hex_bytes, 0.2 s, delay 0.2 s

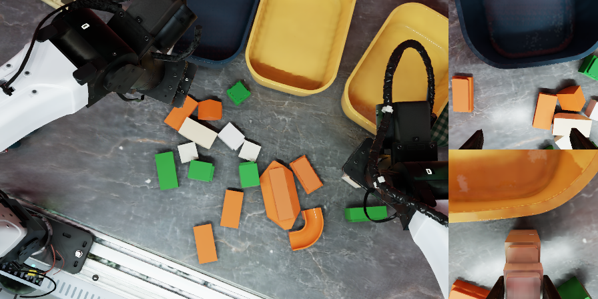R 257 686 71, 12 98 18, 80 1 -59, 30. L -88 628 214, 13 96 25, 92 -2 -39, 78. Camera 743, 2 99 15, 100 -2 0

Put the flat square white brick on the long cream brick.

8097FD7F9800800800FFF8008008008008008002C7
